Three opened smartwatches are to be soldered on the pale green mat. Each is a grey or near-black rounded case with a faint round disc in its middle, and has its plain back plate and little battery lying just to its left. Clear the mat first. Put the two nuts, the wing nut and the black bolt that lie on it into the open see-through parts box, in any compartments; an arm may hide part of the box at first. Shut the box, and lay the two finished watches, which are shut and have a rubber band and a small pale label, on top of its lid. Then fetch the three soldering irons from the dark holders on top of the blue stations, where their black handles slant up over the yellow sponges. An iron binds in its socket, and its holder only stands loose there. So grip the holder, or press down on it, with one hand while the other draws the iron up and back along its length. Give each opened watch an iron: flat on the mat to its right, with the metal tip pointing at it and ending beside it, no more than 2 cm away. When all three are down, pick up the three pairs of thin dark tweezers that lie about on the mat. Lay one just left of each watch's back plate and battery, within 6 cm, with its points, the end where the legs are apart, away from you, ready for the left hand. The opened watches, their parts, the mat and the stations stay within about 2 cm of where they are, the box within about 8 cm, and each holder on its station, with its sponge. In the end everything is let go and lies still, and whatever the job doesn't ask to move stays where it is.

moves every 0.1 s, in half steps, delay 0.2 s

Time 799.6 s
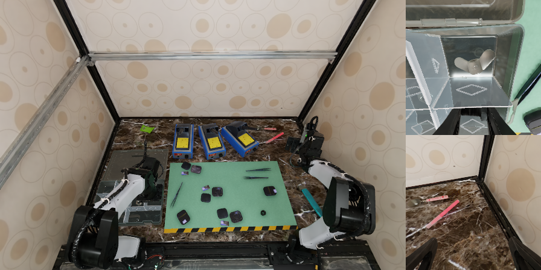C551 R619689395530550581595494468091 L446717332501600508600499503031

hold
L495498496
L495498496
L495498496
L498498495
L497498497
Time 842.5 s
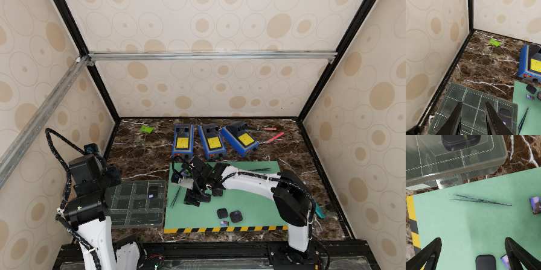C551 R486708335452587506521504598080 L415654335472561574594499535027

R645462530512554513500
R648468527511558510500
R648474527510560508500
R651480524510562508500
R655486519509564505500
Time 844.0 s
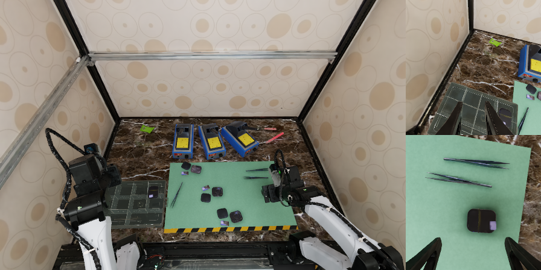C551 R578710341492588546598499518080 L415654335472561574594499535027

R509490505509506503500
R507490505509504503500
R504490506510504502500
R502488505510502502500
R502490505510502502500
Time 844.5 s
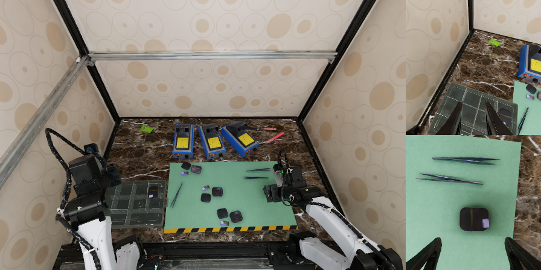C551 R580710340494588546599499514080 L415654335472561574594499535027

R502492507508502503500
R502496507
R499496508
R497496508
R497498503
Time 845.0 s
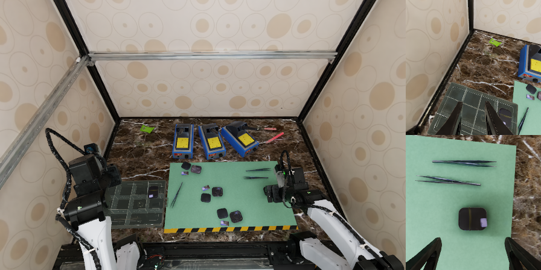C551 R581709340494587549599499513080 L415654335472561574594499535027

hold
hold
hold
R494512521506500502500
R492524544514502503500
R494550540508502501500
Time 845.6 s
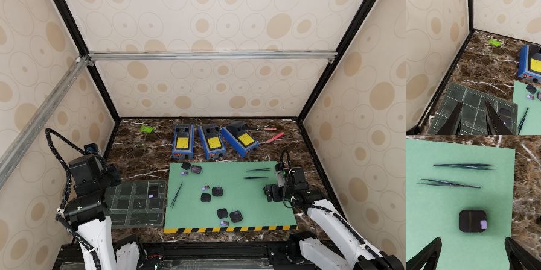C551 R581709341494586551599500512080 L415654335472561574594499535027

R495562530502502501500
R497546525
R497528525
R497514520506500500500
R499512515
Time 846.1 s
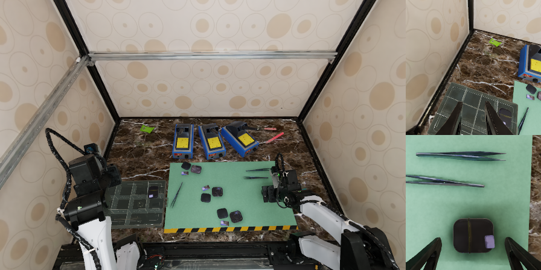C551 R580721344494587549599500511080 L415654335472561574594499535027

R499510508
R500506504
R500502504
hold
hold
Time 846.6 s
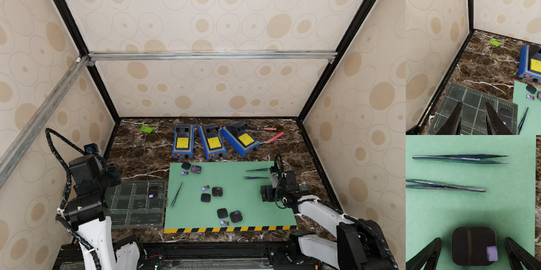C551 R580722346494586551599500511080 L415654335472561574594499535027

R501504498
hold
hold
hold
R501502498498500499460
R500502500498500499460
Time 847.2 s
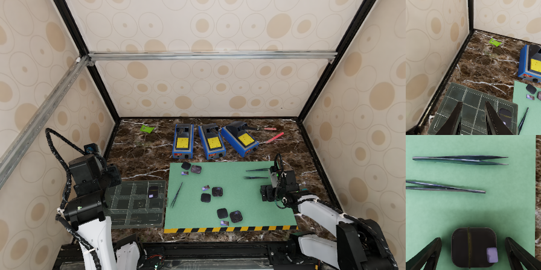C551 R580722347494586551599500511080 L415654335472561574594499535027

R500500500498500499460
R500500500498500499460
R500500500498500499460
R500500500498500499460
R501480492
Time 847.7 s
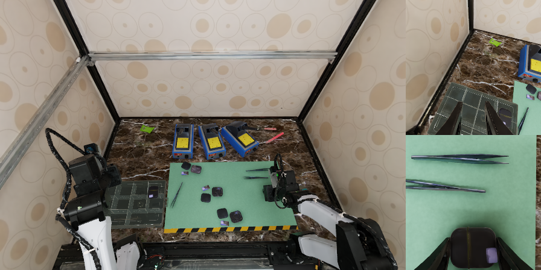C551 R580723346494586551599500511055 L415654335472561574594499535027

R501462485
R474448473500488500490
R445436471502476501490
R395446467502456501490
R363460462500444500490
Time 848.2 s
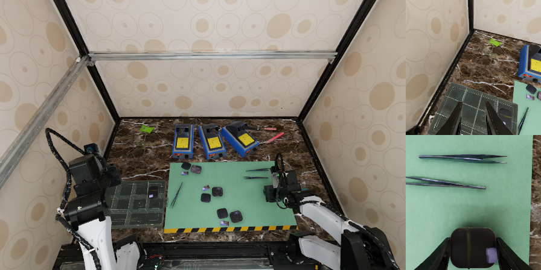C551 R578719344493586550599500514055 L415654335472561574594499535027

R346470460498438499490
R343470463500438500490
R343468469502442501490
R342466471504446501490
R340464473503450503490
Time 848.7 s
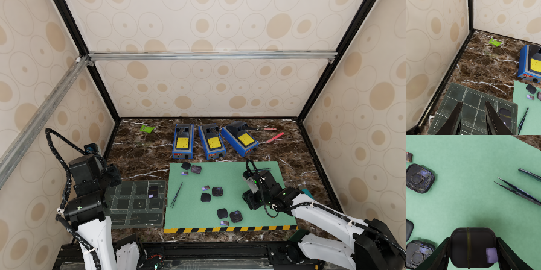C551 R548713336472587540583501555055 L415654335472561574594499535027

R337464474505452504490
R337462474505456504490
R336462469504458506490
R337464467503462503490
R343466463501464503490
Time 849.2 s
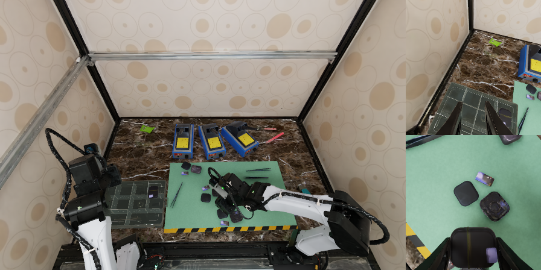C551 R516710329462588528560500580055 L415654335472561574594499535027

R346470460500466500490
R352474456499468497490
R355476455498470495490
R360478452496472492490
R354472457499474497490
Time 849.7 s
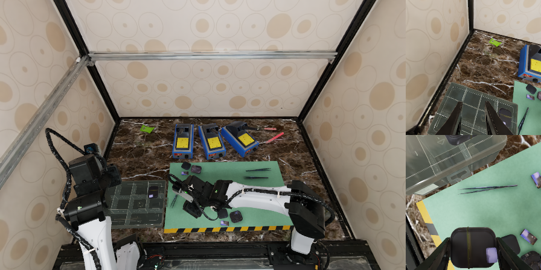C551 R482705323456587520541500591055 L415654335472561574594499535027

R351468460501476503490
R374480466502480505490
R399494473502484507490
R450520479500488500490
R479532488499492497490
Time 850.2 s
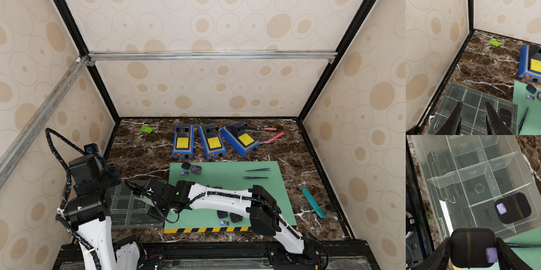C551 R449701318449585514528500596055 L415654335472561574594499535027

R495528490500494496490
R495516490
R495516490
R495518490500494500490
R495516490
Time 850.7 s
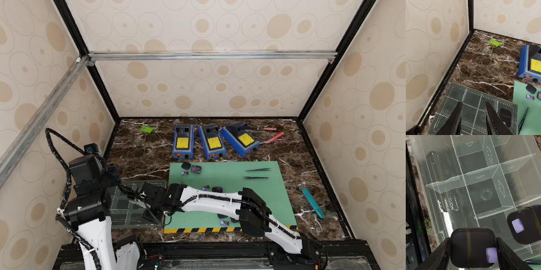C551 R445706317451586513526500597055 L415654335472561574594499535027

R493510491
R493506491
R493504491
R493504491
R493504491
R495504492
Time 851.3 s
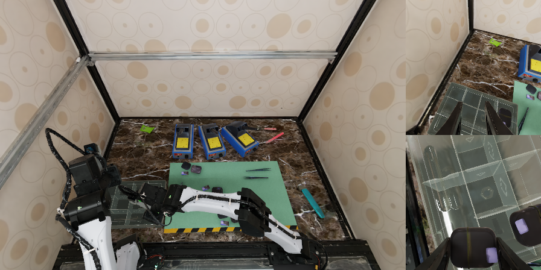C551 R445708317451586513526500597055 L415654335472561574594499535027

R496504492
R498502493
R500502494
R501502496
R503502497
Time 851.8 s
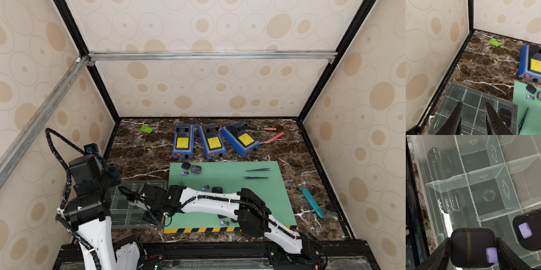C551 R444708316450586512524500597055 L415654335472561574594499535027

hold
hold
R503502497
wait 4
R503502499499502497516
R503502499499500497516
R503502499499500497515
hold
R502500507
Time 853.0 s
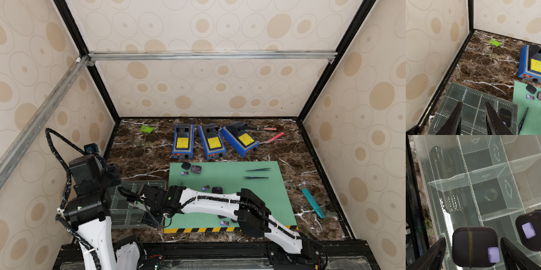C551 R444709315450586511523500597069 L415654335472561574594499535027

R499498508
R498498510 L518498526510502480523
R497496509 L537496550516504461523
R497496508 L567512591515510437513
R497496508 L588528620510516421500
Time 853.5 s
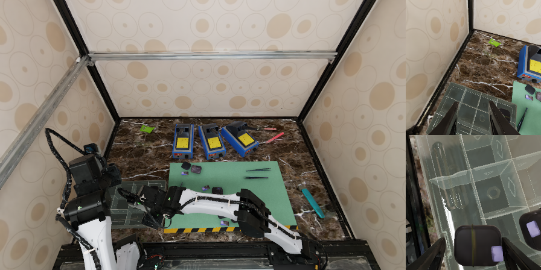C551 R445709314451587511522501597070 L416654336474561575594496535043

R500478504 L600544637502516409500
R506460502 L604546639496514401500
R503410510507498515500 L606546633489510398500
R501366520513494528500 L607536627484508394500
R508340558529490547500 L606526622477506395500
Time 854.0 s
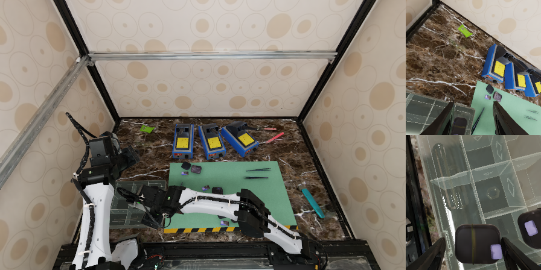C551 R445708314452587511522501597070 L431666359513568573583452530049

R513318597545486568500 L602516621472506396500
R526330636558490575468 L605514620463506399500
R529348658566494576468 L606520616454508400500
R531370657570496571482 L607528619447510406500
R534380649572496565500 L604534615442512410500
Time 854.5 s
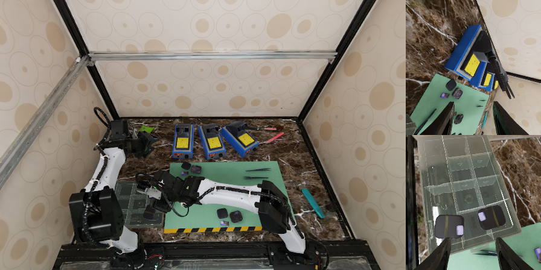C551 R453694328436574521520489597048 L449678384554562557542421545049

R539378642574496564500 L594534609448512423500
R544366640576498565500 L585532600454514434500
R550354640582498567500 L564520569467512451500
R554344637586498566500 L545508545477510464500
R559364633590500563500 L527498512483508477500
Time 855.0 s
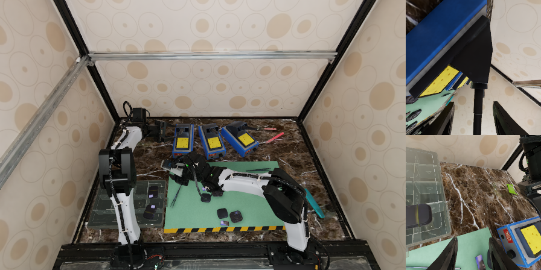C551 R465692360422546543529465589039 L466689410580546538510427567049

R563402628589502554500 L515490499489506483500
R558470609578504537500 L512496492492506488500
R553506592569504528500 L510502489491506490500
R532492557556502521500 L508502490491506490500
R517460534548500520500 L508504490493506491500
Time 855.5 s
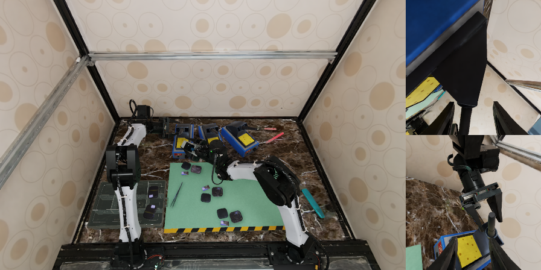C551 R478687390419505558545442568039 L469689415585540535504429571049

R505424510542498520500 L508506490492504493500
R497412497535496520500 L505510491491502495500
R500426494526498516500 L503510492492502497500
R503446492519498511500 L502508494
R504454495515500510500 L501506498
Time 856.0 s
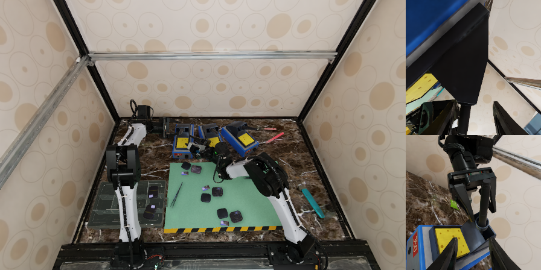C551 R482691398419492558548434558039 L470689414587537532503431572049

R504456495515500510500
R503460497514500509500 L499494502
R503468497511500506500 L499494502
R503478499507500505500
R503486499
